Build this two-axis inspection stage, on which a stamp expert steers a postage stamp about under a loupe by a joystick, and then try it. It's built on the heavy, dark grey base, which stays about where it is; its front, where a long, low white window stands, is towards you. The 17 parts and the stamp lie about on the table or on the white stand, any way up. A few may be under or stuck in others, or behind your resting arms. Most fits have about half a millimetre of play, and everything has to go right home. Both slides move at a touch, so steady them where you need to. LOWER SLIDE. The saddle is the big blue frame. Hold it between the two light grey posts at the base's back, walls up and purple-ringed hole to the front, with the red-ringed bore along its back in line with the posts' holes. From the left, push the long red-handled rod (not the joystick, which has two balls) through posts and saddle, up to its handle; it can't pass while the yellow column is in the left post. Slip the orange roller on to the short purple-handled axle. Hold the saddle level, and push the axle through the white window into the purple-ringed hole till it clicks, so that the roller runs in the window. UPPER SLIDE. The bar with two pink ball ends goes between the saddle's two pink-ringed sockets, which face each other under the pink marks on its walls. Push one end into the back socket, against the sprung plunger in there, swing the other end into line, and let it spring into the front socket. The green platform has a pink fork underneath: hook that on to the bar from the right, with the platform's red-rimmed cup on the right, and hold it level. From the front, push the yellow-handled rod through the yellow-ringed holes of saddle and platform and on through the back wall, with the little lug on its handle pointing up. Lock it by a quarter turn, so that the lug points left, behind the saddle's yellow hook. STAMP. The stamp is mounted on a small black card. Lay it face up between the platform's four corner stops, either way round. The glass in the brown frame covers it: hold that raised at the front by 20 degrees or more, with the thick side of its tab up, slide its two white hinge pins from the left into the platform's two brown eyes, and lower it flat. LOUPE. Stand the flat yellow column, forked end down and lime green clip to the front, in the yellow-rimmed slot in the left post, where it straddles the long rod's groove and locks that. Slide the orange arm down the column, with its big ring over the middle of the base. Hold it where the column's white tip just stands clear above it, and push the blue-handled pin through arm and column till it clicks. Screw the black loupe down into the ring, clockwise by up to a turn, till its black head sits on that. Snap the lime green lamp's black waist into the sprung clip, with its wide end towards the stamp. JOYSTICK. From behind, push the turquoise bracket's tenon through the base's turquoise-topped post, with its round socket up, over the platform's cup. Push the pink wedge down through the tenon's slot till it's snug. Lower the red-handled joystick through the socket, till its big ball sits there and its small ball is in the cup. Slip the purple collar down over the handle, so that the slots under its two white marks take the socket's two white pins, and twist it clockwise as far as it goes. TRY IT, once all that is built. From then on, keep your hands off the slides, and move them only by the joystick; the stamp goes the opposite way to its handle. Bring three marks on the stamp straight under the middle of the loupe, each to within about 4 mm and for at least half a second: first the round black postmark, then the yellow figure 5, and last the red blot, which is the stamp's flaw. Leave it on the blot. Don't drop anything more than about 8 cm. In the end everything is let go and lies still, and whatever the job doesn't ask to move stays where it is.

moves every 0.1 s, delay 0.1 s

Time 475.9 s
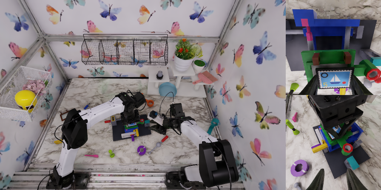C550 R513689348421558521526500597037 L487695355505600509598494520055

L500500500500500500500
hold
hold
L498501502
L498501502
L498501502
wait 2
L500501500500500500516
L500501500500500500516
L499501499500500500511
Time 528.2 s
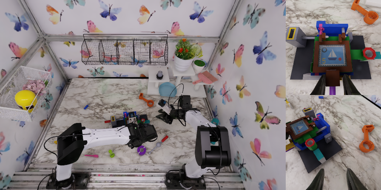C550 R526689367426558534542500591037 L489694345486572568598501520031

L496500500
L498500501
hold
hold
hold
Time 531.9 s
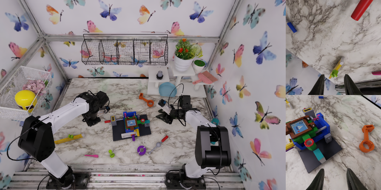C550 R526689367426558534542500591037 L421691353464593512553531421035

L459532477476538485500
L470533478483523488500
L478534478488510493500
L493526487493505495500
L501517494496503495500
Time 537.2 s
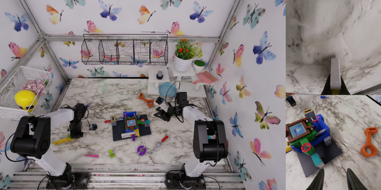C550 R521689372424559528536502593037 L400714342473596494534503406010

R453498523502484501500 L518459564547478511491
R463498516502487501500 L524460561550477506491
R471499510502490501500 L528457559551476502491
R483499503501494501500 L531452554552476496491
R490498499500496501500 L532448549552477492491
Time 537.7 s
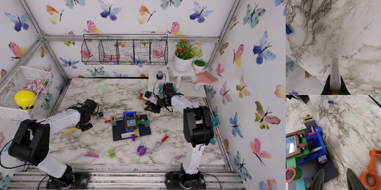C550 R507689381420558517521500598037 L411705359463588530548546426010

R494498497500497501500 L535445543551477487491
R494498498 L536443538551478483491
R495498498 L537441531549479479491
R495498498 L537439527549479476491
R495499498 L537438520547480473491
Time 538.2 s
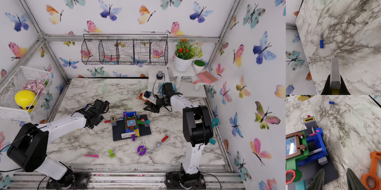C550 R506689381420558516520500598037 L426692370465570563568565466010

R496500498 L536437516546481470491
R498501499 L534437510545482467491
L533436505544483464491
L531435500542484461491
L530434497540484459491
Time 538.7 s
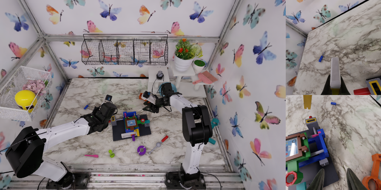C550 R505689381419557514518500598037 L443679372474548584589546501010

L528436493537486458491
L527438490534488458491
L519462491524493470491
L510486492514497483491
L501494496509497491491
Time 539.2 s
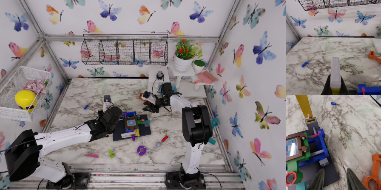C550 R505689381419557514518500598037 L455667368482531593598508516010

L499490498507497493491
L501484500507497493491
L501484500507498494491
L501484500507498494491
L501485500507498494491
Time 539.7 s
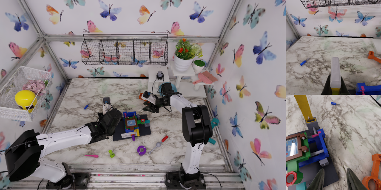C550 R505689381419557514518500598037 L455669367482530594598506517010

L500485500506498495491
L499487500505498496491
L498490500503498497491
L499494499
L500497499
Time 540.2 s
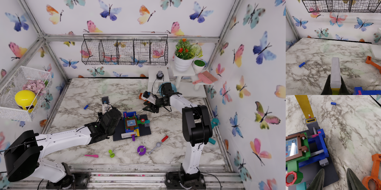C550 R505689381419557514518500598037 L455666368481525595598501519010

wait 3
L501502500
L501506500499500501491
L501507500
L501510500499499502491
L501513500499499503491
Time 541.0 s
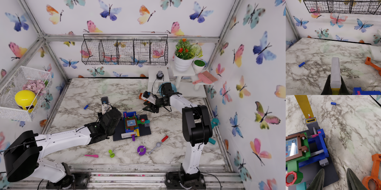C550 R505689381419557514518500598037 L455666367481525595598499520010

L501514500499499503491
L501514501498499503491
L500514501498499503491
L500514500498499503491
L500513500498500503491
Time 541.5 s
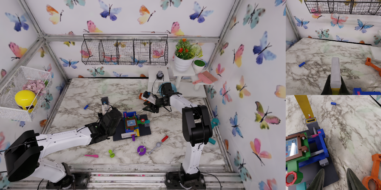C550 R505689381419557514518500598037 L455666367480524595598499520010

L501513501498500503491
L500512501498500503491
L500507500
L500502500
hold
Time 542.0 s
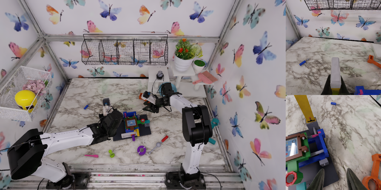C550 R505689381419557514518500598037 L455669367479525594598502521010

hold
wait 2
L500501500
L500502500
L500504500
L500505500
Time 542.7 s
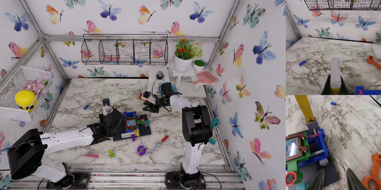C550 R505689381419557514518500598037 L455669367480525595598501521010

L500508500
L500509500
L500509500
L500509500
L500509500
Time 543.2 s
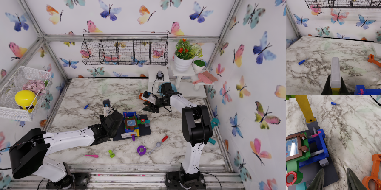C550 R505689381419557514518500598037 L455671367480525595598501521010

L500508500
L500508500
L500509500
L500508500
L500509500
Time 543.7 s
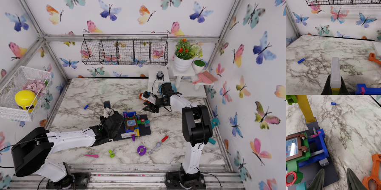C550 R505689381419557514518500598037 L455675367480525595598501521010

L500509500
L500508500
L500508500
L499508500
L500508500
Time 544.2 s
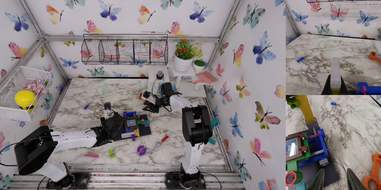C550 R505689381419557514518500598037 L455678367479525595598501521010

L500509500
L500509501
L500508501
L500507501
L500507501
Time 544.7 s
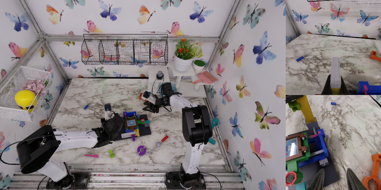C550 R505689381419557514518500598037 L455679367479524595598501521010

L500507501
L500507501
L500507501
L501507500
L501507500
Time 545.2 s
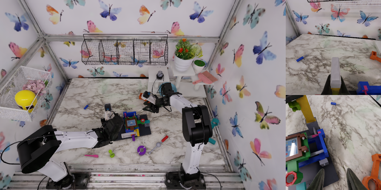C550 R505689381419557514518500598037 L455679367479524595598501521010

L501507500
L501503501499501500491
L501499500500501500491
L502500500500501500514
L501500500500501500513
L501500500500500500512
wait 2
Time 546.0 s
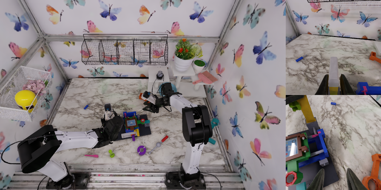C550 R505689381419557514518500598037 L455679367479523595598500521022

hold
hold
hold
hold
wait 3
L500498501
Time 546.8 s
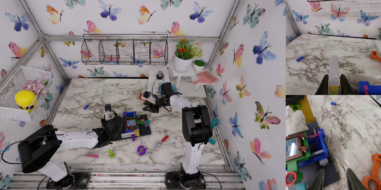C550 R505689381419557514518500598037 L455680367479524595598502521022

L500497501
L500497501
L501497501
L501497501
L501497500
L501498500
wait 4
R507504519503510500506 L499501489498500501500
R514509539507519500506 L499504478496500503500
R525519549507529501514 L505503473492505504500
R536529552506536503511 L511502473489511505500
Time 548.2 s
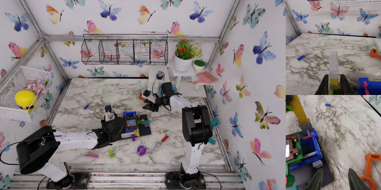C550 R505689385420556520522496597043 L456680365479525594598503521022

R544532547504539506517 L512502478486516508500
R548528543505540509512 L514503481483520510500
R548522532505539511517 L515506477479526512500
R548517524506537513511 L517507472476531513500
R526520515503523508507 L516506460474538513500
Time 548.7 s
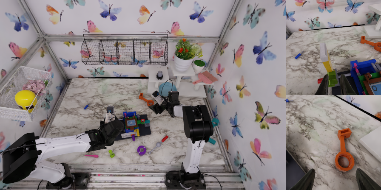C550 R521704397435551556564497576072 L460678356495539592599513500022

R505523510499510504500 L515505450472543513500
R495514508500504501500 L507504439471546512500
R495506505 L500503433470548511500
R497497505503502500500 L477498440473539507500
R499496505503502500500 L458492449476530503500
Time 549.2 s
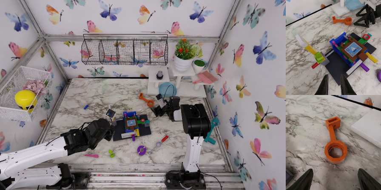C550 R525711399441550563574502568076 L461672339531563571585514450022

R500497504 L442492479483507499500
R500497504 L437493502489490496500
R500498503 L435499515492479496500
R500499502 L434501518495474496500
L434498513497473496500
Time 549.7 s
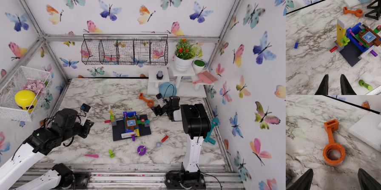C550 R525710400442549565575501567076 L433666340525571566592505461022

L434495509500473496500
L446493503501478497500
L459493500502483498500
L481496499501493498500
L496498500
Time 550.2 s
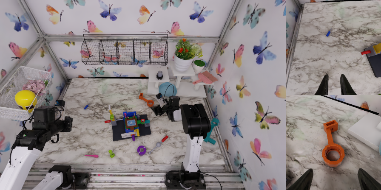C550 R525710400442549565575500566076 L407665343499571570600503499022

L503499501501503498500
L505498501501503499500
L505498501501503499500
L504498501501503499500
L503498501
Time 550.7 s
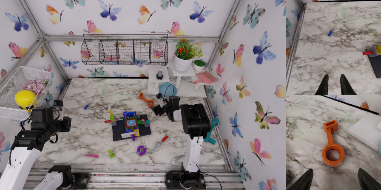C550 R525710400442549565575500566076 L406665343498571570600502500022

L503499501
L502499501
hold
hold
hold
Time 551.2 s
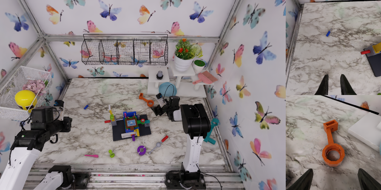C550 R525710400442549565575501566076 L407665343500571571600502498022

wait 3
R495503503
R491506507499499500500
R487508512
R488509515
R494506510
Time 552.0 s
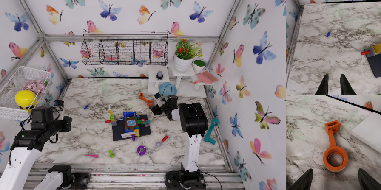C550 R522712402441549564574501568076 L407664343500570571600502498022

R495506509
R496505509
R495504510
R496504508
R497503507
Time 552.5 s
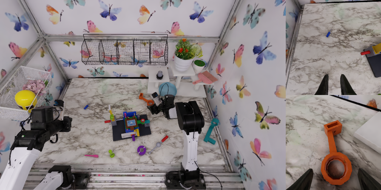C550 R518715406440550563573501568076 L407664343500570571600502498022

R497502508
R497502509
R496502508
R498502507
R500501505
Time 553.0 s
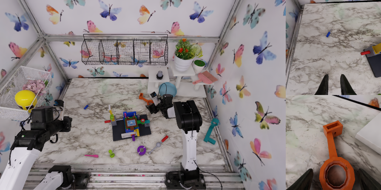C550 R517717408440550563573501568076 L407664343500570571600502498022

R501500504
R502498503
R502498503
R502498503
R502498503
R502498503
R501498502
